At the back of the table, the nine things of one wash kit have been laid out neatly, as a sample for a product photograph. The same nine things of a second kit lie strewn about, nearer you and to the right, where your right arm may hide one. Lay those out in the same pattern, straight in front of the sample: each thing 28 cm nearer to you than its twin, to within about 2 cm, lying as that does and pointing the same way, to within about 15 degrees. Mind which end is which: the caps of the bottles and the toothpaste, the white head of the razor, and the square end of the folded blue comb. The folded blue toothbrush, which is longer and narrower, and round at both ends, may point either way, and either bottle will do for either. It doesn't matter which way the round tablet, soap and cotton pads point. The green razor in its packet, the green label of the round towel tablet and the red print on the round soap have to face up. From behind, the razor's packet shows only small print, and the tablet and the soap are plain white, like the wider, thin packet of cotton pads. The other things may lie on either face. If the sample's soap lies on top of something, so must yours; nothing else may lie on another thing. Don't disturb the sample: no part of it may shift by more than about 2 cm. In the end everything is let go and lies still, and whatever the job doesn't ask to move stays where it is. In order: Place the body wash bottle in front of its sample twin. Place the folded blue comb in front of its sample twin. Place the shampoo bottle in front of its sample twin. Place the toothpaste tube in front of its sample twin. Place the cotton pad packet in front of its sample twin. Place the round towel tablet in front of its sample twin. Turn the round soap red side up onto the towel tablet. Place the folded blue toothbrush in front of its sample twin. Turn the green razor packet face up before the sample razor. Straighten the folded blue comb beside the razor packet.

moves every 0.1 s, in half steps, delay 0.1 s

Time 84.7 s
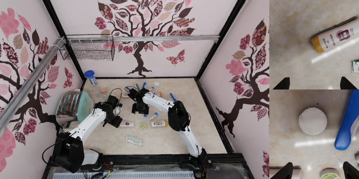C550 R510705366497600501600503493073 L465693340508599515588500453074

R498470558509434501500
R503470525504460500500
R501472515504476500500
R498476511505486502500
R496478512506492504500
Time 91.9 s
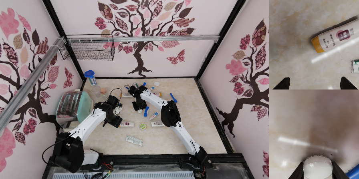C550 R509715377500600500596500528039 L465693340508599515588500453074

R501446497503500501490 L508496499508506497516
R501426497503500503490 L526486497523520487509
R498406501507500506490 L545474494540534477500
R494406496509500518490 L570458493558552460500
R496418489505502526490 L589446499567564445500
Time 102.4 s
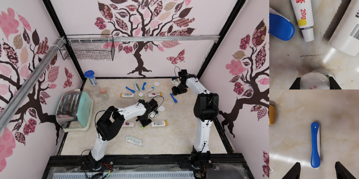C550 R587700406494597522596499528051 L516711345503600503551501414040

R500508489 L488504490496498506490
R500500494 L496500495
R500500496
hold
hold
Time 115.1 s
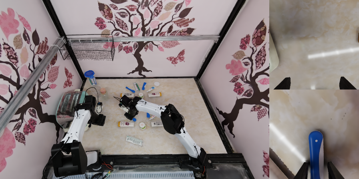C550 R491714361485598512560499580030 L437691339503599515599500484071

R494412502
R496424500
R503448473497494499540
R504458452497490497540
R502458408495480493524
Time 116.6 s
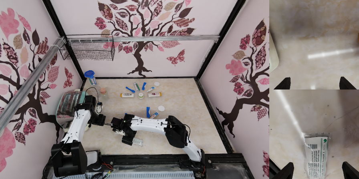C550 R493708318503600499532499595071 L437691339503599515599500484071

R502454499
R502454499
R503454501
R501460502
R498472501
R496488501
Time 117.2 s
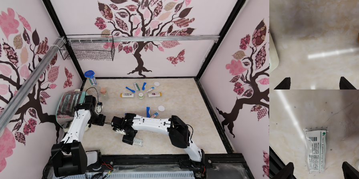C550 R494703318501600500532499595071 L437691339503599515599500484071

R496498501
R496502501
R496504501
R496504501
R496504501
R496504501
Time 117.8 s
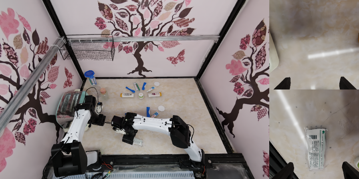C550 R493701318501600500532499595071 L437691339503599515599500484071

R498504501
R498506501
R500506500
R498506501
R500520500
R499532498
R503554497499498498500
R509574495
R509576495498496494500
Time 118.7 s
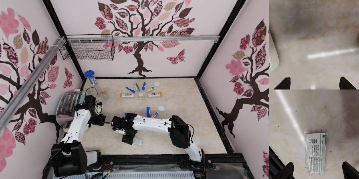C550 R493704318499600501532499595071 L437691339503599515599500484071

R505572496
R501558497
R504546499
R506534498
R509528497
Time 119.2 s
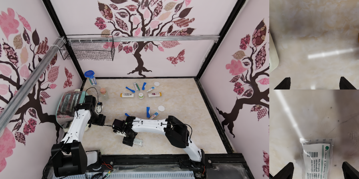C550 R492712318499600501531499595071 L437691339503599515599500484071

R511526496
R515526494498500494500
R515524494497500492500
R515524494497500492500
R511518496
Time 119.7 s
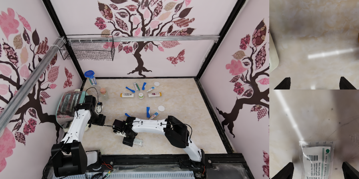C550 R492714318499600501531499595071 L437691339503599515599500484071

R509512497
R506508498
R506506498
R506506498
R506508498
R506506498
R506506498
R506506498
R506506498
R506506498
R506506498
R506506498
R506504498
R506504498499500498460
R506504498499500498460
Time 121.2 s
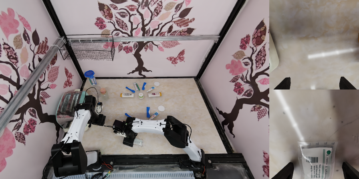C550 R493715318500600500531500595062 L437691339503599515599500484071

R506504498499500498463
R504504499499500498484
R504504500499500498486
R504504500499500498486
R504504499499500498486
R504504499
R504502499
R504502499
R504504499
R504504499
R504504500
R504504499
R504504499
R504504499
R504504500
R504504500
R504504499
R504504499
R504474499 L511498500498500494518
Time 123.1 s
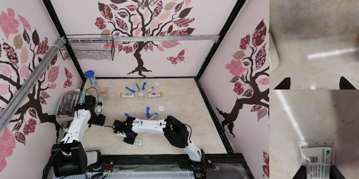C550 R493715318500600500531500595032 L437691339503599515599500484071

R504448499 L522496501493498488518
R504428499 L564486500481492460510
R496408501 L605474502469486435500
R492416507509494507490 L648462503460480408500
R495428510516488509490 L680456496453476389500
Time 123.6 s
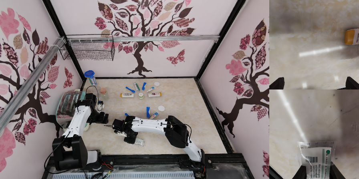C550 R495710317505600498531500595032 L445689340519598508598482490089

R509426518535468513490 L697448491450474376500
R516412526552448519490 L703438491451470367500
R516394537570430534490 L704428497456470363500
R503382550581418547490 L701424502459470360500
R494380560587414562490 L681420512466472368500
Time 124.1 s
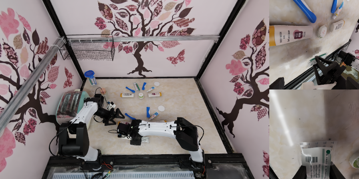C550 R505706317503598518505482598032 L478685339577563493563425518089

R482378566588412570490 L654414531479476380500
R457392556567436561490 L612402533494482402500
R446382556564436570490 L596408522499490415500
R449374557563430579490 L588414502497496422500
R478370551561420590490 L574418486498502432500
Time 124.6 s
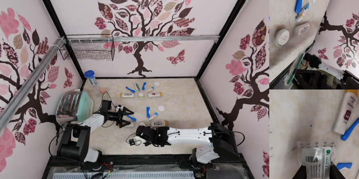C550 R513699323464583543470446579032 L496683344596528504525410535089

R474348544560412604490 L559422476500504442500
R460328536556404616490 L546422468503506450500
R460320523555398620490 L534424466506508459500
R463320505551400615490 L523432470509508467500
R470326488548404608490 L512444481513508476500
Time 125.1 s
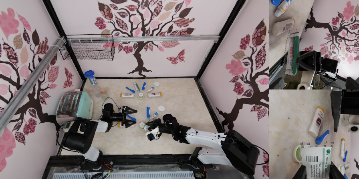C550 R520692335417546532478421557032 L503679343599509506506409541089

R475344473544422584490 L505458492512506487500
R484360468541442564490 L505476492510506492500
R488380468536460546490 L505488492507506495500
R492406479529476532490 L504490492508506497500
R496430489520486520490 L502496495506504498500
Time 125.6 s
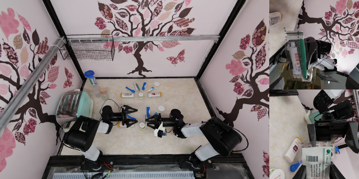C550 R517679334400509503493410542032 L504674342600501505499407537089

R496442495516492515490 L502498495
R497448499514494514490 L501500497
R497448503514496514490
R498452505513498512490
R498462505512500508490
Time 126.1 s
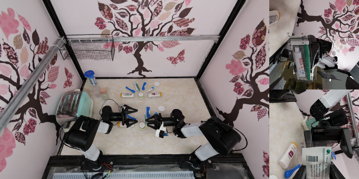C550 R517675332400504499496408539032 L504673342600500503499406535089

R498472505508500505490
R499486503
hold
R499504503
R501504502
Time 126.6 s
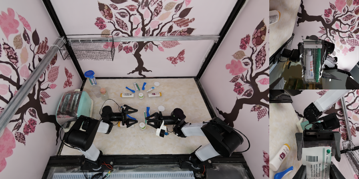C550 R517671333400500499499406534032 L504673342600500503499406535089

R501504502
R501504502
R499504503
hold
hold
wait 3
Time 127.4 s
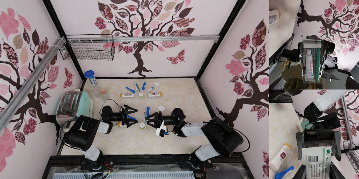C550 R517671333400501499499406535032 L504673342600500503499406535089

hold
L511502502
L522502502
L537502503
L546498509
L549492516506494498500
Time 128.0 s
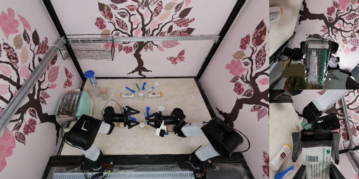C550 R517671333400501499499406535032 L508675339600501500501407537089

L546488521508492497500
L538488522508492497500
L534488522506492498500
L522490520506494498500
L517490517506494498500
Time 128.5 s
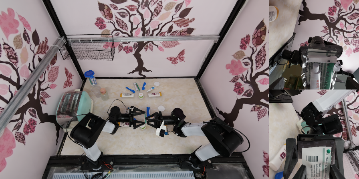C550 R517671333400501499499406535032 L516675340600501500501407536089

L510490516504494499500
L507488514504496499500
L505486513506496498500
L503484514505496496500
L503484514505496496500
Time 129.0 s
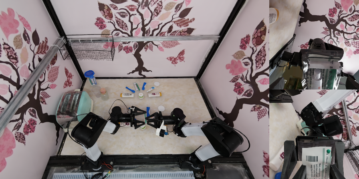C550 R517671333400501499499406535032 L518676340600502501502407536089

L504484511505498496500
L503486509505498496500
L502490506
L499494503
L501496502
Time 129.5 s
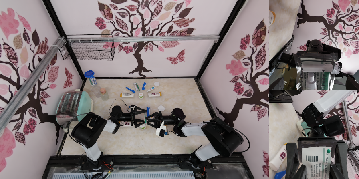C550 R517671333400501499499406535032 L518675342600501503500406534089

hold
L500498500500500500460
L500500500500500500460
L500500500500500500460
L500500500500500500466
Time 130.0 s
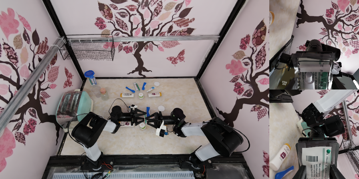C550 R517671333400501499499406535032 L518674342600500503499406534045

L500500500500500500476
L500500500500500500486
L500500500500500500486
L500500500500500500486
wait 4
R501500497500500500540
R502500499500500500540
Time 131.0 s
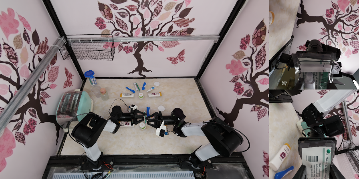C550 R517671333400501499499406535038 L518674342600501503499406534031

R502500499500500500530
R501500497
R500500500
R500500500
hold
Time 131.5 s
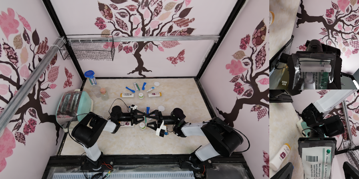C550 R517671333400501499499406535074 L518674342600501503499406534031

hold
R519500499 L491500499
R536500499 L483500500
R559502498 L478500498
R571500489 L473500497
R558498483500494500500 L478506498500504511490
R540498481500492500500 L483512500501504519490
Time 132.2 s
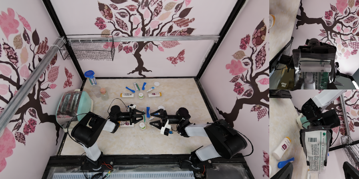C550 R526671336400501503501406535074 L516675344600501505499406534032

R534506481497502492500 L482528521500506547490
R538514486494516485500 L480546544499506573490
R562522494487544471500 L471576560492504601490
R581538504478566457500 L459612562485504627490
R601562514461588446500 L446634569481502652490
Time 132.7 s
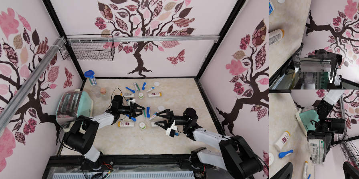C550 R534666334401504514500405530074 L516673353598521506519406528032

R614590520442598442500 L434648575480502671490
R626602524428608443500 L422660571477504687490
R637594524424612445500 L410662561475506697490
R641590518419612453500 L400658541474508689490
R645586512418614462500 L389648524473508676490
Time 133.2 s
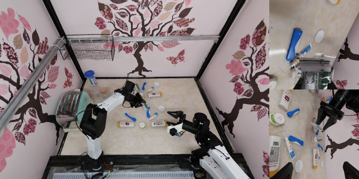C550 R553671338430536561500414551074 L517687375564576512570436531032

R647572505421614471500 L385630489473506636490
R646562504424614479500 L389602460475504594490
R643552501426614489500 L407570449479502559490
R642542497429614498500 L435552469485500535490
R634534493435610509500 L456552474487500522490
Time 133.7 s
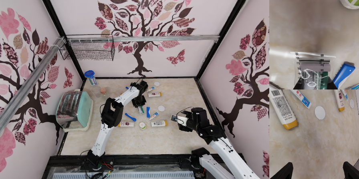C550 R578682342483576562535445576074 L508706380508600505595491530032

R624528490439608518500 L467556474487500516490
R614524490445604529500 L472548476488500513490
R603524490449600536500 L475536479489500510490
R583520489459588539500 L478526480489500510490
R562514490468576540500 L477522479489500510490
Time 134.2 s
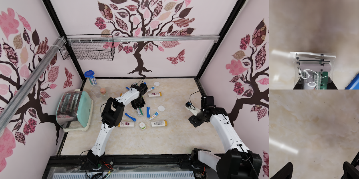C550 R606689344507596528586480547074 L506711379504600504595495531032

R531506491480552533500 L474522476489500510490
R507502491488532526500 L474522476489500510490
R490498491495516517500 L474520476487500511490
R487496494496508512500 L480512480491500510490
R488496496497504510500 L484508485492500507490
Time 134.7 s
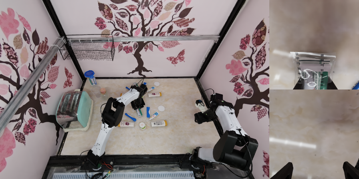C550 R614691343500599517598496521074 L505713378503600503595497531032

R490496497498502507500 L488506490493500505490
R490496497498502507500 L491504493
R490496497498502507500 L494504496
R493496498
R495498498
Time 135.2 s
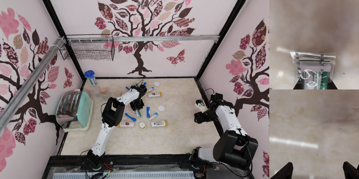C550 R613691343498599516598498520074 L503714376500600500595501531032

L503498501
L503498501
L503498501
L503498501
L503498501
L503498501
L503498501
L503498501
L503498501502500499516
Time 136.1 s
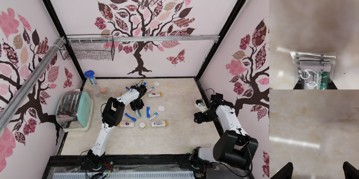C550 R612690342497599516598500519074 L503714376499600499595501531032

L503498501502500499516
L503498501502500499513
hold
hold
hold
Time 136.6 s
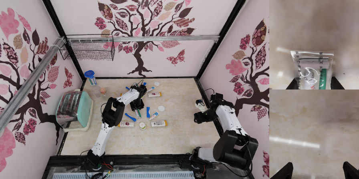C550 R612691342497599516598500519074 L503714376500600500595500531046

L502482499
L501464497
L501438497
L500416500
L499420498
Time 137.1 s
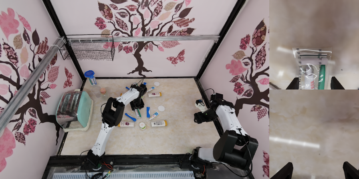C550 R612691342497599516598500519074 L504711377500600500595500531046

L497436491
L496442478503500503533
L501434474510502505533
L511400460526502507517
L519370442536502510500
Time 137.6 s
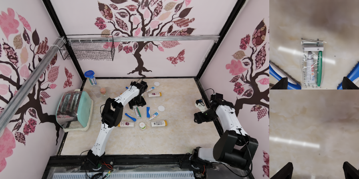C550 R612691342497599516598500519074 L504703376498600502595501530079

L525348429545500513500
L523338430552498515500
L512344429554494519500
L504352430553492521500
L498366443547490519500
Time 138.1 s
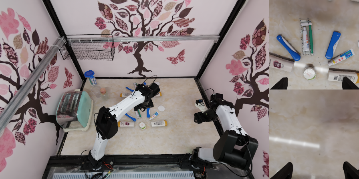C550 R612691342497599516598500519074 L513676360493595529597500523079

L493372453546488515500
L481402471535488513500
L474428486525488510500
L470454498515490507500
L475470501512492504500
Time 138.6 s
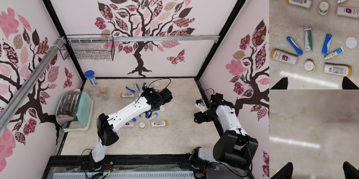C550 R612690342497599516598500519074 L517660352487587548597501524079

L483478500510494503500
L487478500507496502500
L485480501507496502500
L487480500506498500500
L492480501506498500500
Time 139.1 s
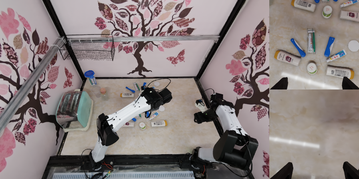C550 R612690342497599516598500519074 L515659352484585549596503527079

L494482500
L496486500
L497492499
L500496500
L502498499
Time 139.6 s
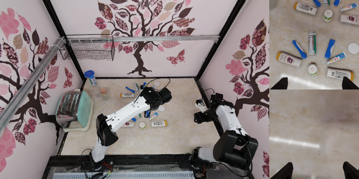C550 R612690342497599516598500519074 L513656352483584551596502528079

hold
L504502500
L502504499
L502504499
L502506499
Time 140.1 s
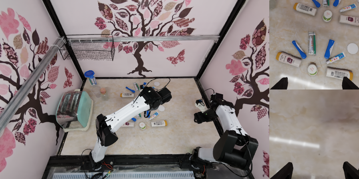C550 R612690342497599516598500519074 L513656352484584552596502528079

L502506499
L502506499
L502504499
L504512505496502500478
L505520509493504498478
L517554522483510495488
L528588535471518491500
L539620554459526487500
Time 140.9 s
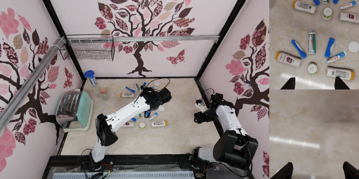C550 R612690342497599516598500519074 L514659353484586549597503525058

L554642565451532482500
L568664569445540484500
L575676564439544484500
L571654553445542484500
L565626544451538482500
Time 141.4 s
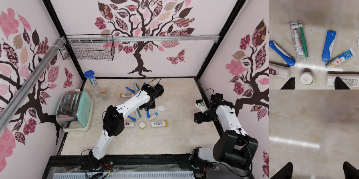C550 R612690342497599516598500519074 L519687366493597522599505511058

L544580522465530485500
L530548506472522489500
L510528488479514495500
L504516488484510497500
L498518488487506499500
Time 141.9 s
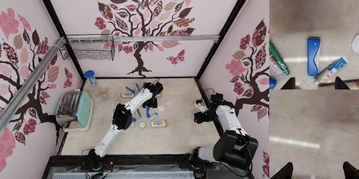C550 R612690342497599516598500519074 L527699373502600508600498497058

L499522492489504500500
L498524494489502500500
L498524494489502500500
L499522496491500499500
L500514500
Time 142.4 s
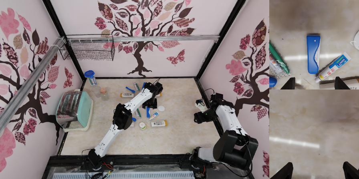C550 R612690342497599516598500519074 L527700371502600504600498495058

L500504500
hold
hold
hold
hold
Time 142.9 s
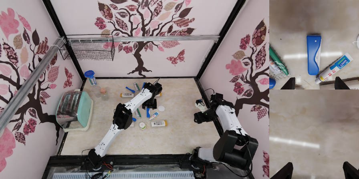C550 R612690342497599516598500519074 L527701371503600502600497496058

L501514502
L500526504501500502500
L500540506
L504546511502500499500
L502548512
